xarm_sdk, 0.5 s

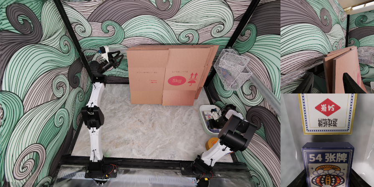R 262 -509 28, 10 -1 -99, -5 -100 0, 61. L 600 163 466, 48 -80 35, -86 -51 3, 50. Camera -110 38 911, 64 0 -77, -2 -100 -2
right.set_servo_cartesian([262.4, -508.7, 27.6, 179.7, -5.9, -3.0])
right.set_gripper_position(569)
left.set_servo_cartesian([600.5, 162.7, 465.8, 4.2, -69.6, 116.6])
left.set_gripper_position(471)

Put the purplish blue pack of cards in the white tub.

right.set_servo_cartesian([267.7, -508.8, 26.3, 179.6, -8.0, -2.4])
right.set_gripper_position(474)
left.set_servo_cartesian([600.4, 162.7, 465.9, 4.3, -69.6, 116.5])
